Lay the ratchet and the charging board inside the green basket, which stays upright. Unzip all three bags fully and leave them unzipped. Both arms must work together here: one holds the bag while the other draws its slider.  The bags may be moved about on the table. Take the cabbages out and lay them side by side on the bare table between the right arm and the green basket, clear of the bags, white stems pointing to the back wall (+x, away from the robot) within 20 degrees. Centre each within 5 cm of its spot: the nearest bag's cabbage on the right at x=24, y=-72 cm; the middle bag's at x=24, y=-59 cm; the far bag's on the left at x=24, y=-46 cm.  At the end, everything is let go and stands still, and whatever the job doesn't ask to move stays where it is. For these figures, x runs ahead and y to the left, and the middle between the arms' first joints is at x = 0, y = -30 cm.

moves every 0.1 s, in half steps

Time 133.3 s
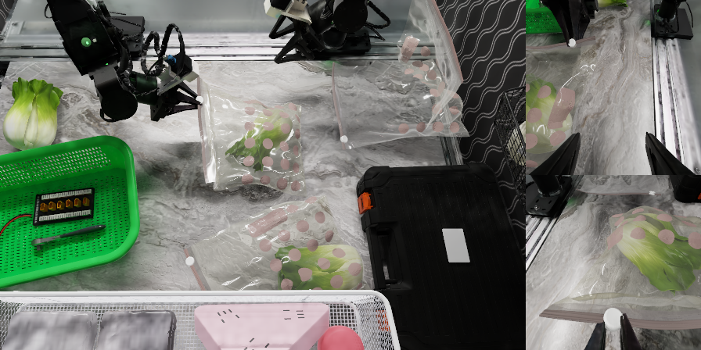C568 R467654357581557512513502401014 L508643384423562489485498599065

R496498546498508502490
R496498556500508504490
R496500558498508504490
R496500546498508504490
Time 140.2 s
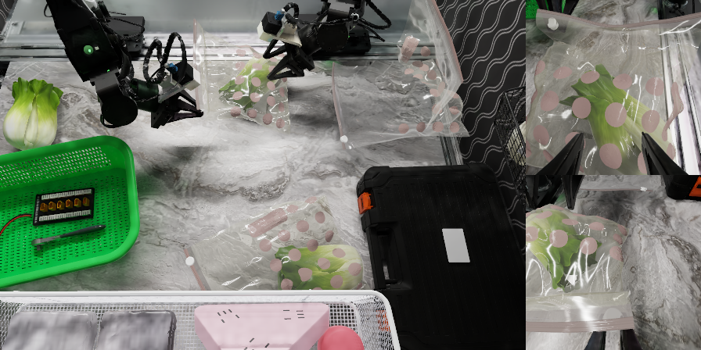C568 R467656352581557509511500401014 L505657383423562489484497599058

R494502476504508502500 L512526512508498488500
R494502476504510502500 L512526512508498490500
R494502476504510502500 L512526512508498490500
R494502478504508502500 L512526512508498490500
R494502480502508502500 L512526512508498488500
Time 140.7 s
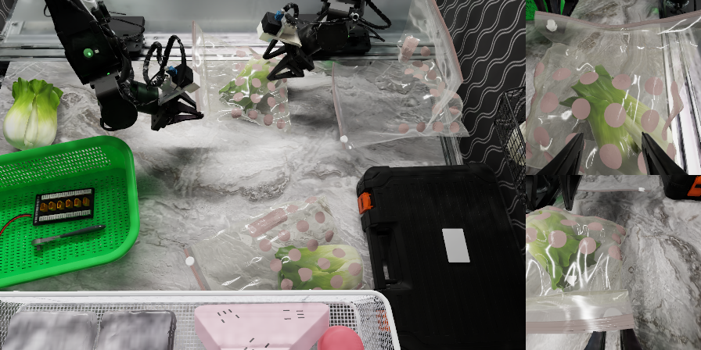C568 R467656350582557509510501401014 L505657383423562488483498599058

R494502486502508504500 L512524514508498488500
R494500488500508504500 L512524514510498490500
R494500490500506502500 L512524516510498490500
R496500492 L512524516510498490500
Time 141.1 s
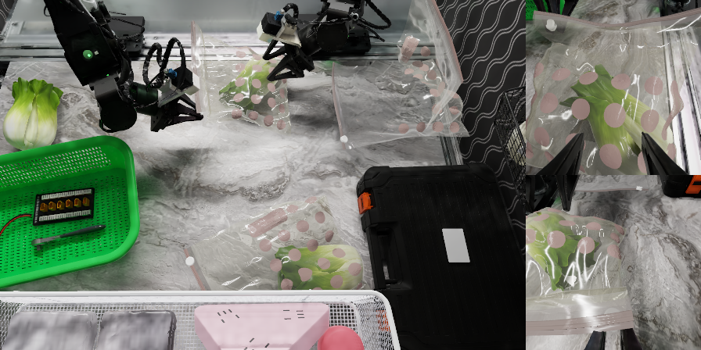C568 R467657350582557509508503400014 L505657382423562488483499599058

R496500492 L512524516510498490500
R498500494 L512524516510500490500
R498498494 L512524518510500490500
R498498494 L512524518510500490500
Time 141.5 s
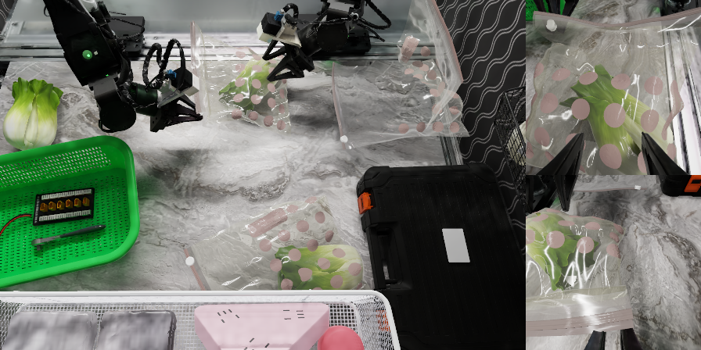C568 R467657349582557508507504400014 L505657382423562487483499599058

R498498494 L512524518510500490500
R498500496 L512524518510500490500
R498498496 L512524518510500490500
R498498496 L512524518510500490500
R498500496 L512524518510500490500
L512524518510500490500
R500500498496500502526 L512524520512500490500
R500498498496500502526 L512524520512500490500
R506494510500494496517 L512524518510500490500
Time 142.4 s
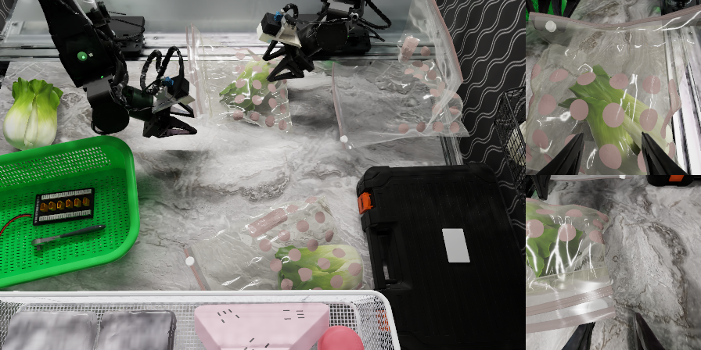C568 R464658345579561501501500400039 L505657382423562487483499599058

R518490532504486492500 L512524518510500490500
R518490532504486492500 L512524518510500490500
R516490530506488492500 L512524520510500490500
R482470516506496496500 L512522518510500490500
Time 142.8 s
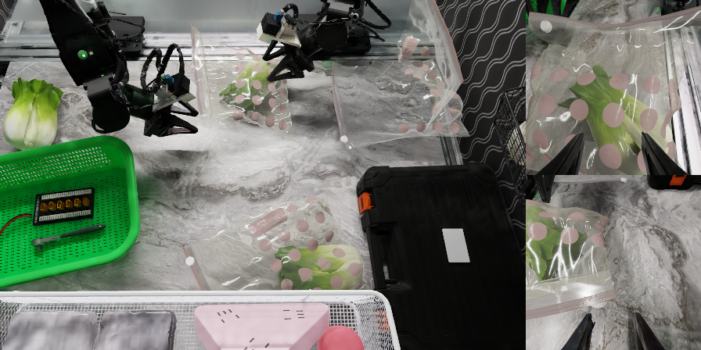C568 R465657345580560502502499400039 L505657382423562487483499599058

R446454498506506498500 L512524518510500490500
R442462524508516504494 L512524518510500490500
R454484558510522508494 L512524518510500490500
R476512588516518510495 L512522518510500490500
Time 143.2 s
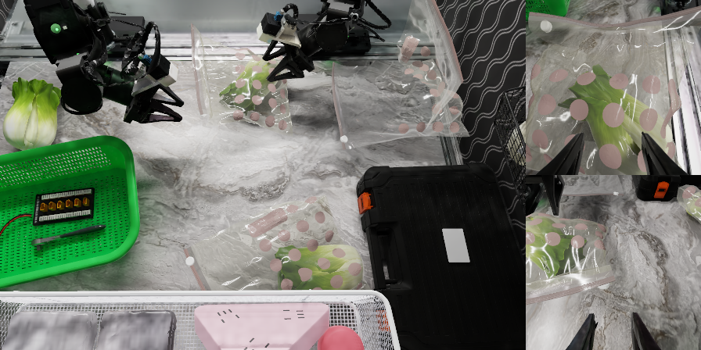C568 R459647348581558494496496400034 L505657382423562487483499599058

R484536596520522514492 L512524518510500490500
R486540584518528516493 L512524518510500490500
R484538574514528516500 L512524518510500490500
R496526570506526510494 L512524518510498490500
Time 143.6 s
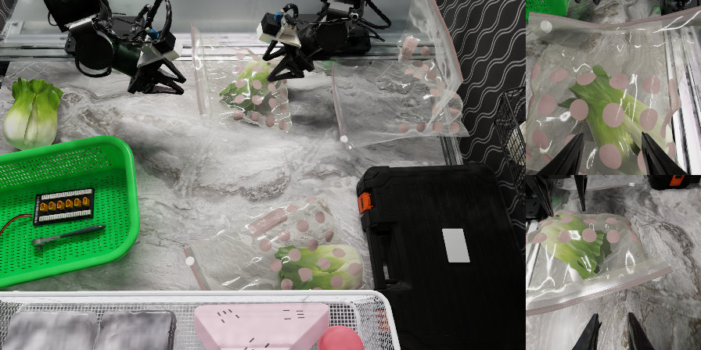C568 R458649364579561491489499401026 L505657382423562487483499599058

R506520566500522506494 L512524518510500490500
R508524554500518504500 L512524520512500490500
R518534534502516504500 L512522518510500490500
R530548518504514504500 L512524518510500490500
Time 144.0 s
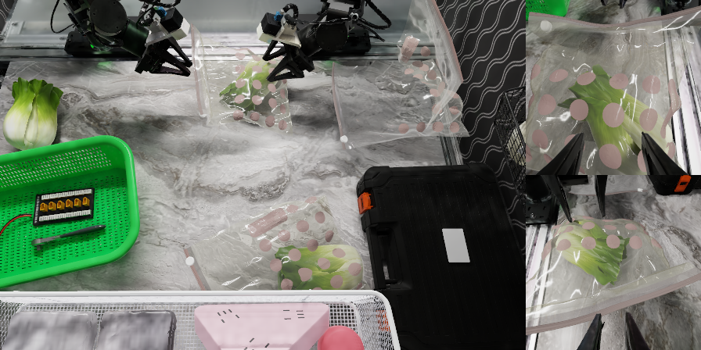C568 R461648373579560487487496401022 L505657382423562487483499599058

R540564512508512506500 L512524518510500490500
R540570506510512508500 L512522518510500490500
R544554502510510502500 L512522518510498490500
R548542510510504498500 L512524518510500490500
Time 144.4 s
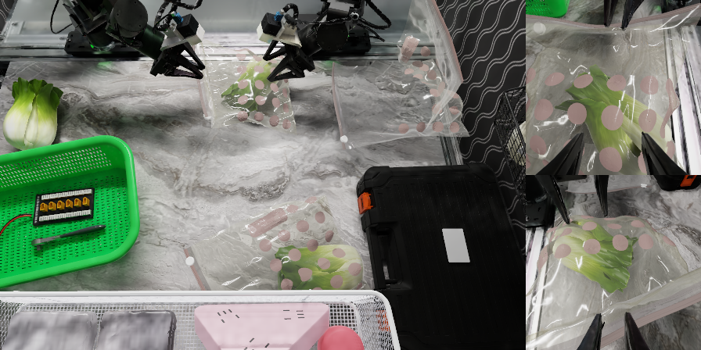C568 R467652375579560485483498401022 L505657382423563487483499598058

R550498510506500484500 L510524518510500492500
R500500500500500500500 L508524518510500494500
R500500500500500500500 L508524518510500494500
R488514504 L508524518510502494500
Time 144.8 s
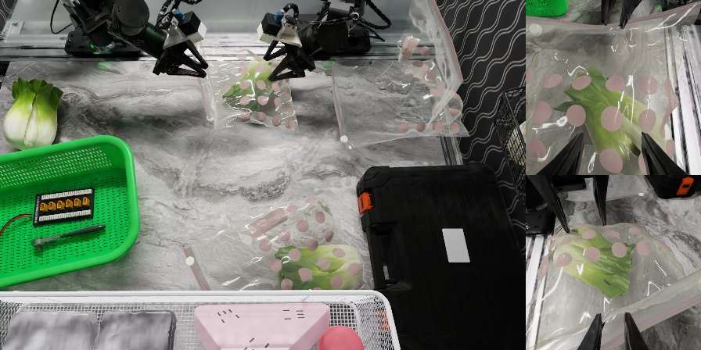C568 R469650375581557485483497401022 L505657382424563487482499598058

R492518504 L508524518510500494500
R492524504504500506500 L508524518510502494500
R492524504504500506500 L508524518510500494500
R492524504504500506500 L508524518510500494500
R492524502504502506500 L508524518510500492500
R492524502504502506500 L508524518510500492500
R468524500508494508533 L508524518510500492500
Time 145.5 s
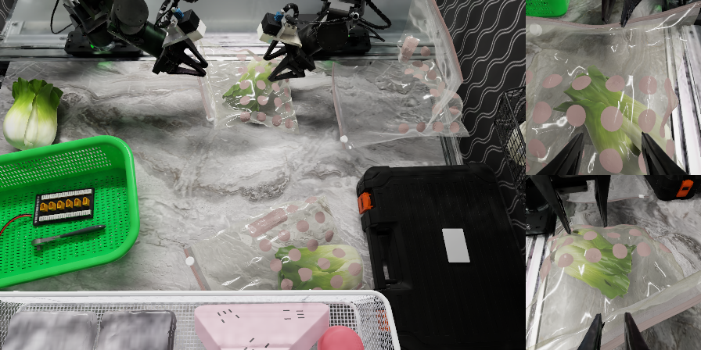C568 R469651375581557485484497401029 L505657382424563487482499598058

R448522496510488512533 L508524518510500492500
R452516498508488510519 L508524518510500492500
R460512508508482510467 L508522518510500492500
R468504510508478506467 L508524518510500492500
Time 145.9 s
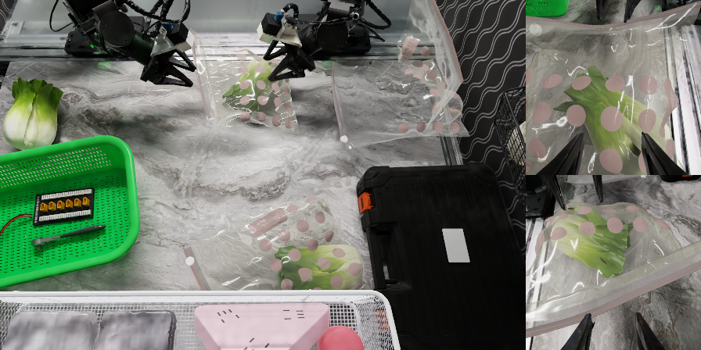C568 R462654373578562489486500401040 L505657382424563487482499598058

R468502504508480506481 L508524518510500494500
R476502506506484504500 L508524518510500492500
R492508514504486502500 L508524518510500492500
R500512514504490500500 L508524518510500492500
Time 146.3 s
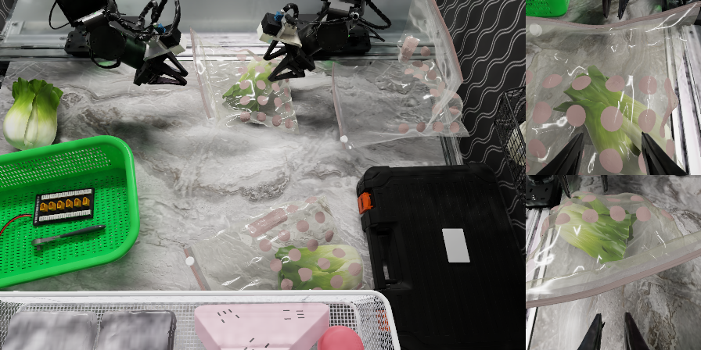C568 R457655373577564495493501400022 L505657382424563487482499598058

R504516508504494500500 L508524518510500492500
R504518506 L508524518510500492500
R504520506 L508524518510500492500
R502522506 L508524518510500492500
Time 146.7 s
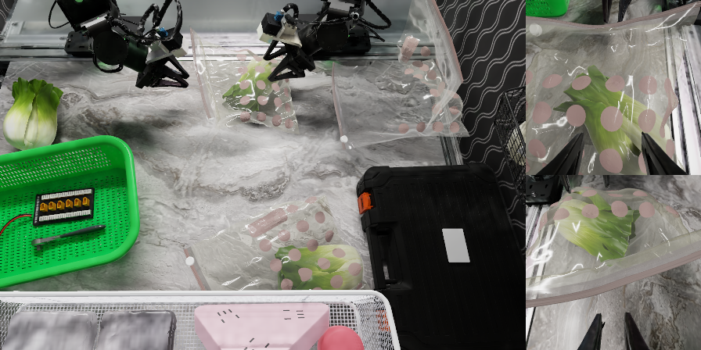C568 R458657373577564497494502400022 L505657382424563487483499598058

R502518504 L508524518510500492500
R502512504 L508524518510500492500
R502506504 L508524518510500494500
R502504506 L508524518510500492500
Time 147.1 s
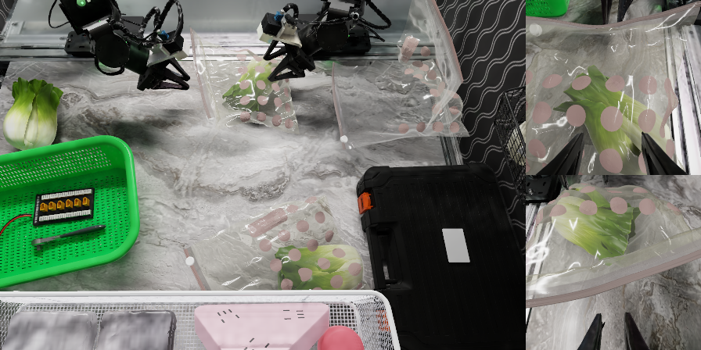C568 R458658372577564496494502400022 L505657382424563487483499598058

R500506508 L508524518510500492500
R500506508 L508524518510500492500
R500506508 L508524518510500492500
R500504506 L508524518510500492500
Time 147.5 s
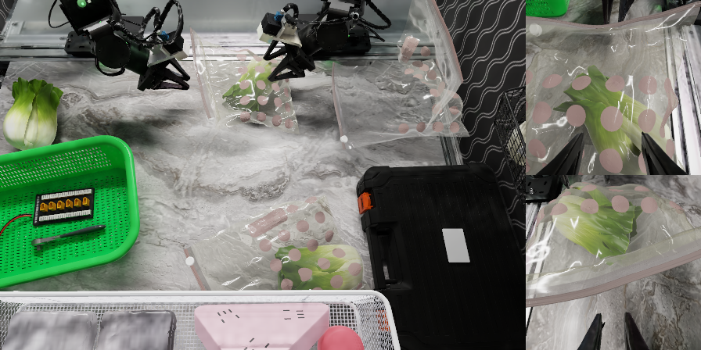C568 R458659373577564497494502400022 L505657382424563487483499598058

R500502504 L508524518510500494500
L508524518510500492500
L508522518510500492500
L508524518510500492500
L508524518510500492500
L508524518510500492500
R512498502 L508524518510500492500
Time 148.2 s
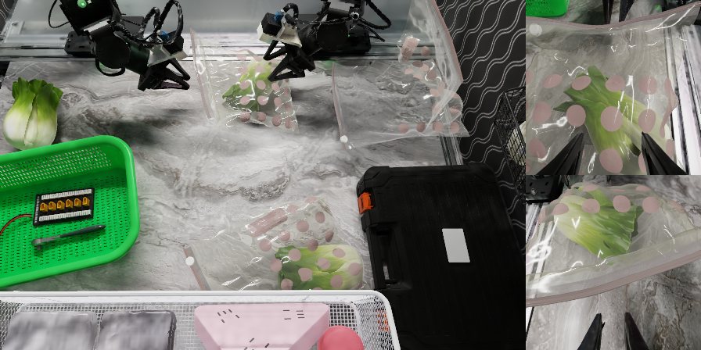C568 R458659373577564498495503400022 L505657382424563487483499598058

R526496504498500502500 L508524518510500492500
R536494502 L508524518510500492500
R538492492494504504500 L508524518510500492500
R538494482494508504500 L508524518510500492500
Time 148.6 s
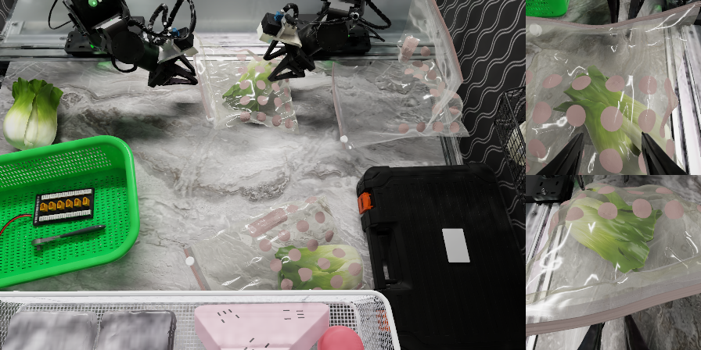C568 R463660377576565503499505400022 L505657382424563487483499598058

R542494476492508502500 L508524518510500492500
R544494472490510500500 L508524518510500492500
R544496472490510498500 L508524518510500492500
R546494472490510496500 L508524518510500492500
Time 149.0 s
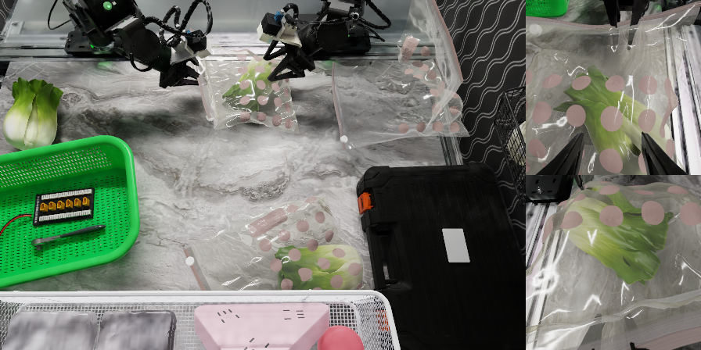C568 R468663378575566503499506400022 L505657382424563487483499598058

R546492470490510496500 L508524518510500492500
R536492474490508498500 L508522518510500494500
R526464472490508488500 L508524518510500492500
R518442470490508480500 L508524518510500492500
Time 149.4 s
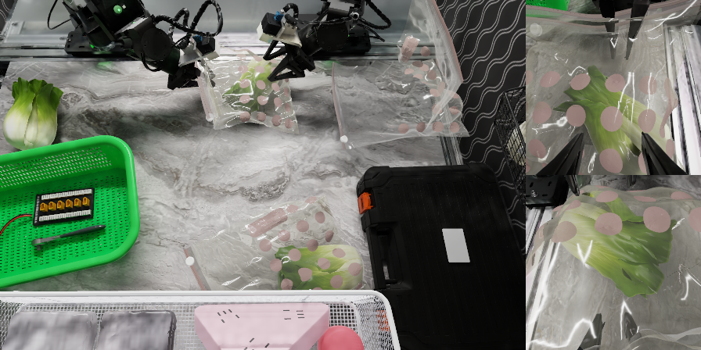C568 R472664378575566502498505400022 L505657382424563487483499598058

R516442472490508482500 L508524518510500492500
R514450478492506484500 L508524518510500492500
R510466480494506490500 L508524518510500492500
R508474480494504492500 L510524518510500492500
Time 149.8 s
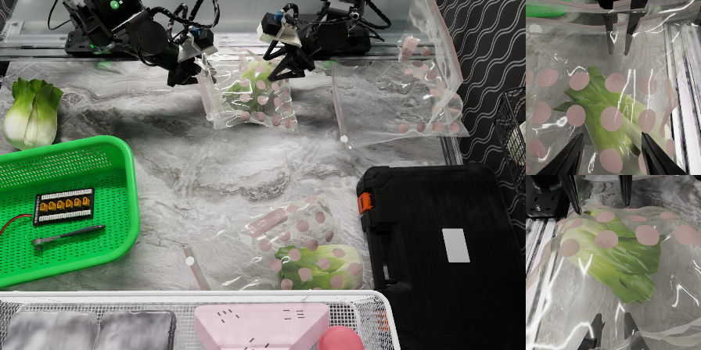C568 R473660378578562501497504400022 L505657382424563487483499598058

R506476480494504492500 L510524518510500492500
R506476480494504492500 L508524518510500492500
R506476482494504494500 L508524518510500492500
R506480488494502494500 L510524518510500492500
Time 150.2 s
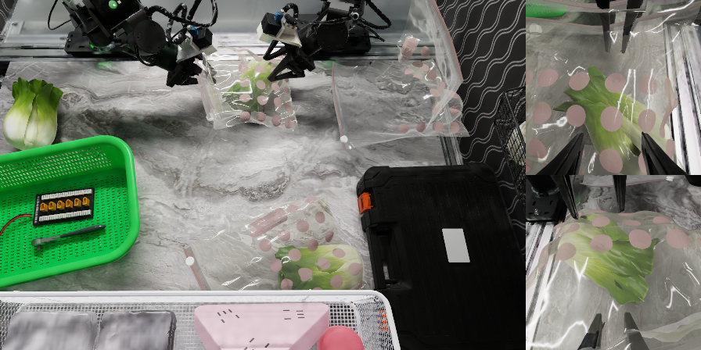C568 R473658376579561499496503400022 L505657382424563487483499598058

R506486492 L510524518510500492500
R504494494 L510524518510500492500
L508524518510500492500
L510524518510500492500
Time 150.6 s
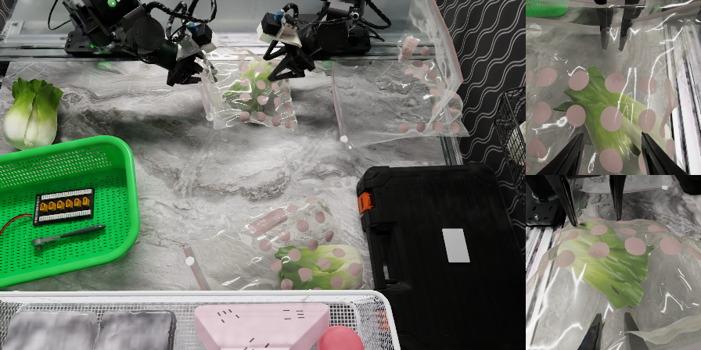C568 R474657375581559498496501400022 L505657382424563487483499598058

L510524518510500492500
L510524518510500492500
L508524518510500492500
L508524518510500492500
L510524518510500492500
L510524518510500492500
L510524518510500492500
L510524518510500492500
R512464498500504486500 L508524518510500492500
R526424494500506468500 L510524518510500492500
R542410500500504464500 L510524518510500492500
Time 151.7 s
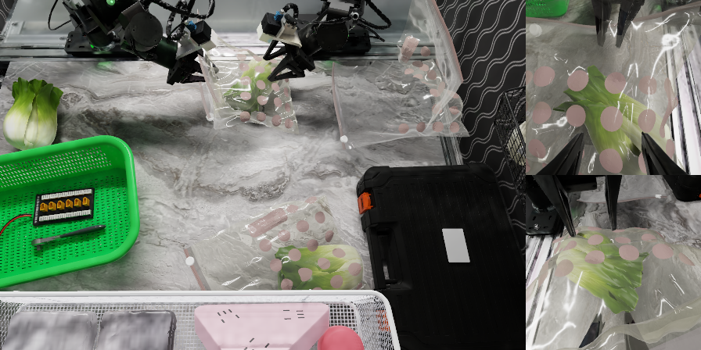C568 R476653374584554495493502400022 L505657382424563487483499598058

R550410508502502466500 L510524518510500492500
R556422522500490476500 L510524518510500492500
R560426534496480482500 L510524518510500492500
R518462532496474488526 L508524518510500494500
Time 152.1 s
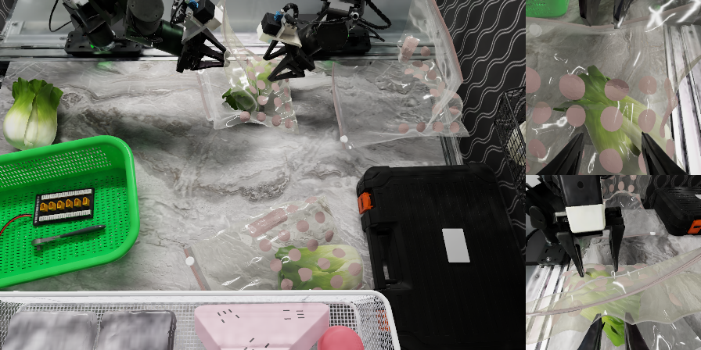C568 R483642375590544496495501400022 L505657382424563487483499598058

R470506528498470496526 L510524518510500492500
R432546528500466504515 L510524518510500492500
R440546528500472506500 L510524518510500492500
R460548530502462508513 L508524518510500492500
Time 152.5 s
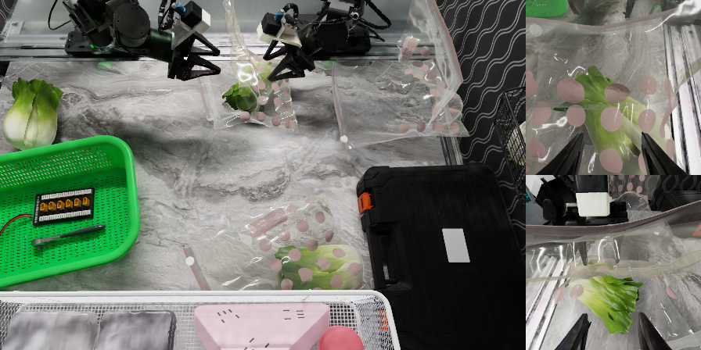C568 R477643373591542503504500400047 L505657382424563487483499598058

R476552524502454508513 L510524518510500492500
R488556512504448510517 L510524518510500492500
R492552506504446510510 L510524518510500492500
R500540514504440506514 L510524518510500492500
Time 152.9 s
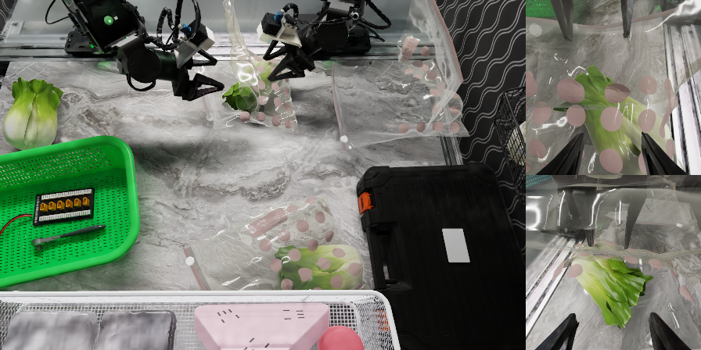C568 R477650371586547520523500403068 L505657382424563487483499598058

R502536518504438504509 L510524518510500492500
R502536520508438506513 L510524518510500492500
R498536526510442506508 L510524518510500492500
R490524532512456506505 L510524518510500492500
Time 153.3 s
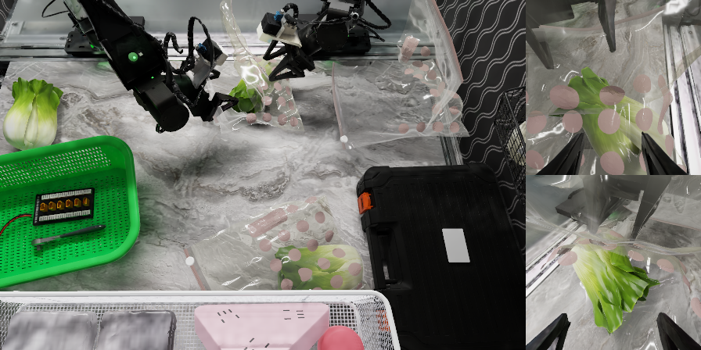C568 R482656366574551543551499414084 L505657382423563487483499599058

R488516532510466504509 L510522516510500492500
R490508528510474502509 L510522516510500492500
R498506518510478500505 L510522516510500492500
R502508514508482500500 L510522516510500492500
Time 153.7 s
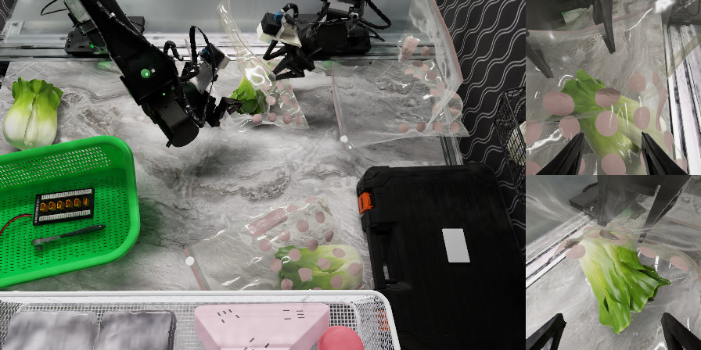C568 R482658366568552552560499420092 L505657383423563487483499599058

R502508514508486500500 L510522516510500492500
R502508514508486500500 L510522516510500492500
R504508510508488500500 L510522516510500492500
R504510510508488502500 L510522516510500492500
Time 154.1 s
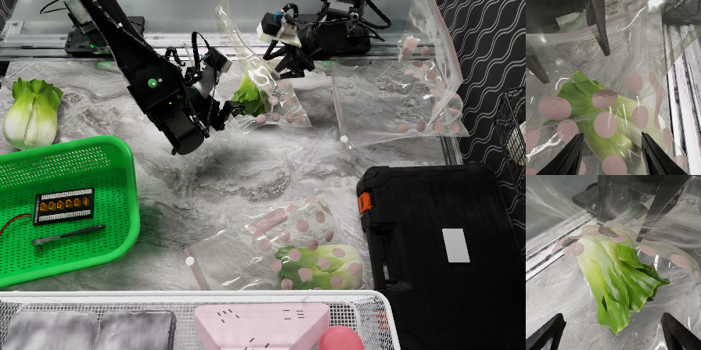C568 R483659364566551555564499423092 L505657382423563487483499599058

R500508514508492502500 L510522516510500492500
R498504518508494502500 L510522516510498492500
R498504518508494502500 L510522516510500492500
R498504518508494502500 L510522516510500492500
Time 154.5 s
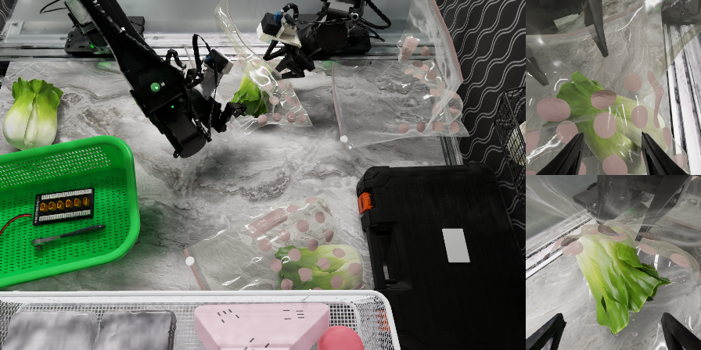C568 R483659364565551556565499424092 L505657382423563487483499599058

R498504518508494502500 L510522516510498492500
R498504518508496502500 L510522516510500492500
R498500516508498502500 L510522516510500492500
R498498514508500502500 L510522516510500492500
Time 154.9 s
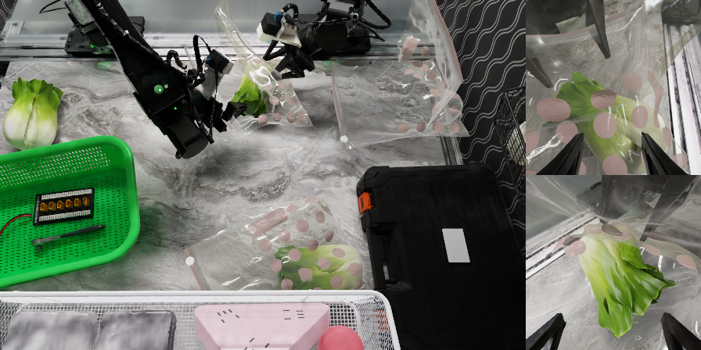C568 R484660365564551557567500426092 L505657382423563487483499599058

R496498510508500502500 L510522516510498492500
R496498508506500502500 L510522516510498492500
R498500506 L510522516510500492500
L510522516510498492500
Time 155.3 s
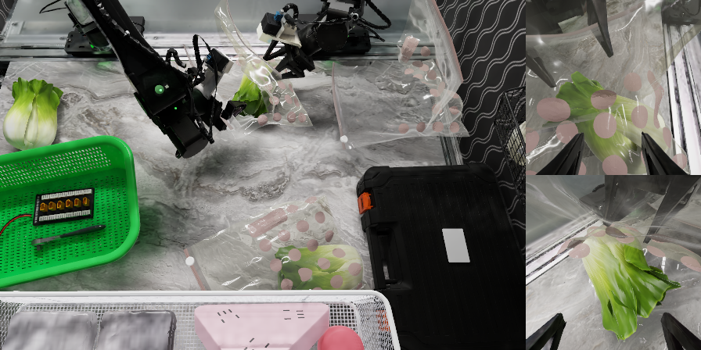C568 R483660366564550559567502426092 L505657382423563487483499599058

L510522516510498492500
L510522516510500492500
L510522516510500492500
R522510502500492500500 L510522516510498492500
R544520506500484500500 L510522516510498492500
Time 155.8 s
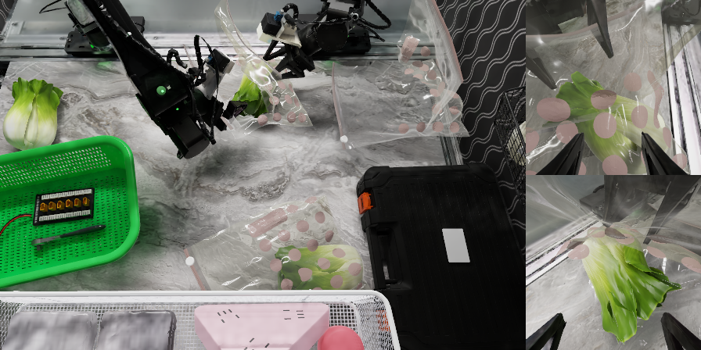C568 R485660366562550560568503427092 L505657382423563487483500599058

R558530510498478498500 L510522516510498492500
R558532516496478496500 L510522518512500492500
R540522512496484496500 L510522520512500494500
R528514510494490494500 L508522520514500494500
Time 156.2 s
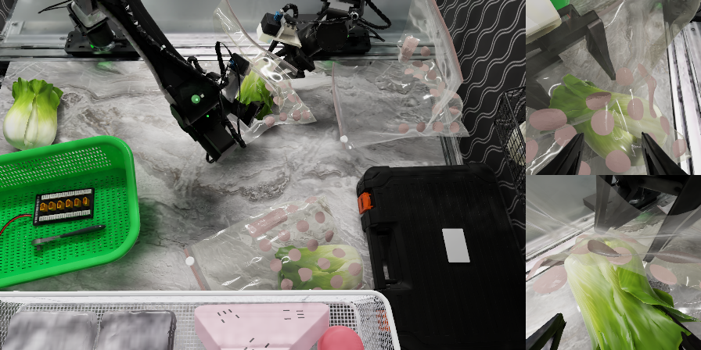C568 R493664369556549567575504434092 L505657382424563486483501599058

R520520512494494496500 L508522522514498494500
R520524514494494496500 L508520522514498494500
R520528514494494498500 L508520522514498494500
R514528510496496498500 L508520520514498494500
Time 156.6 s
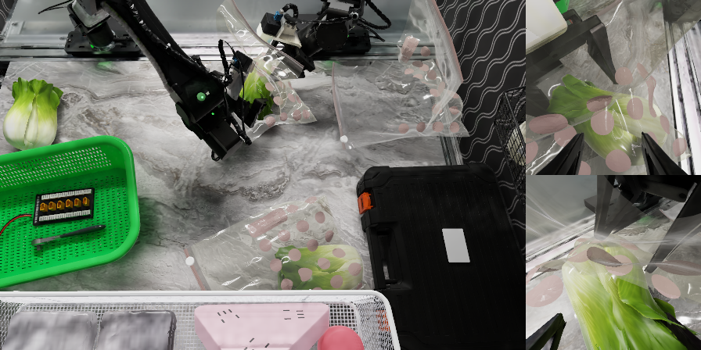C568 R494664370555548568577502436092 L505657382424564486484502599058

R514530514496496500500 L508520520516498494500
R516532520496496500500 L508520522516498494500
R516534524496494502500 L508520520516498494500
R516536528496494502500 L508520520516498494500
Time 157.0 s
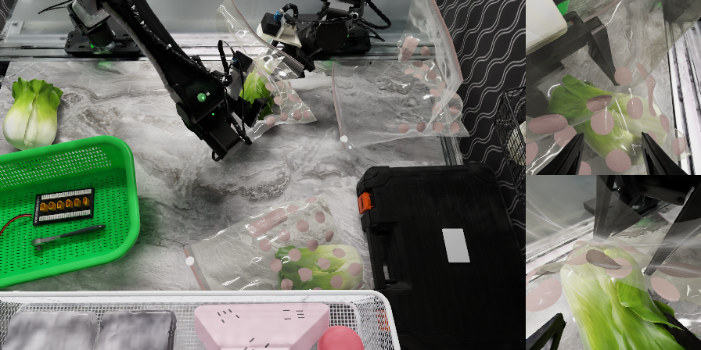C568 R495664371557546568576502435092 L505657382424564486484502599058

R514538528494494504500 L508520522516498494500
R514538528494494506500 L508520520516498494500
R512538524492492508500 L508520520516498494500
R510538522490492510500 L508520520516498496500
